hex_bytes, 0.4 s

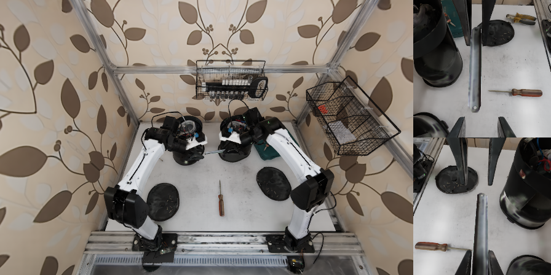R 74 642 427, -77 64 -5, -6 1 100, 14. L -36 645 411, 78 63 6, 7 1 -100, 32. Camera 909, -1 79 61, 100 2 0

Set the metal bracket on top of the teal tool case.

4AF7105B158A81F9C2FFF7F971B6FC95A7DA6B8A8A
